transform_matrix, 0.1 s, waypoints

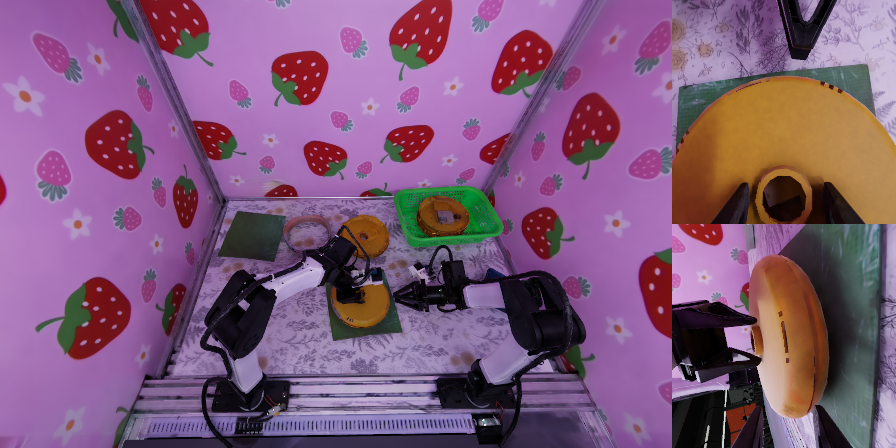R 253 -124 65, 9 95 -31, -4 -31 -95, 33. L 264 -4 76, 1 -57 -82, -100 -1 0, 49. Camera -118 77 874, 64 -1 -77, -1 -100 0
right matrix: 0.995 -0.040 0.090 0.253 -0.098 -0.306 0.947 -0.124 -0.010 -0.951 -0.309 0.065; gripper: 0.033
left matrix: 0.007 -1.000 0.009 0.264 -0.821 -0.011 -0.571 -0.004 0.571 -0.003 -0.821 0.076; gripper: 0.049

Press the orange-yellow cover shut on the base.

right matrix: 0.995 -0.041 0.087 0.253 -0.096 -0.304 0.948 -0.123 -0.012 -0.952 -0.306 0.065; gripper: 0.034
left matrix: 0.004 -1.000 0.007 0.263 -0.820 -0.008 -0.572 -0.002 0.572 -0.003 -0.820 0.066; gripper: 0.050
